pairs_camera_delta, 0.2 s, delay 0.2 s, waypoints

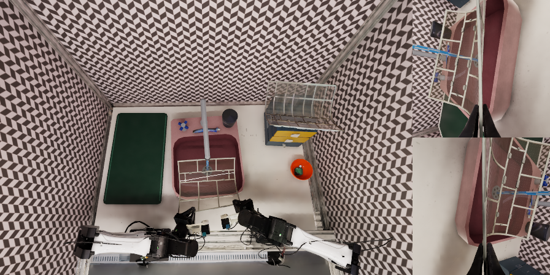R 127 283 926, -44 -22 87, -23 -91 -35, 2. L -59 320 944, 40 -53 75, 21 84 49, 5. Camera 1150, 0 -35 -94

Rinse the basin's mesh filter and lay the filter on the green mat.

R: position x=+62 y=+15 z=-2 rotation rx=-1.2 ry=+0.9 rz=+1.5 grip=-2 | L: position x=+61 y=-5 z=+0 rotation rx=+1.3 ry=+2.3 rz=+6.6 grip=-5
